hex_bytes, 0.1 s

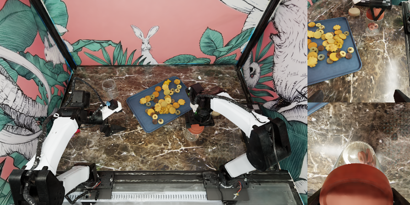R 194 762 367, -5 100 -3, 99 5 10, 83. L -156 674 359, 82 54 21, 26 -2 -97, 92. Camera 871, -1 83 55, 100 2 0

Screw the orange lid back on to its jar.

8118037E47FC8147FD001800800800800800800000
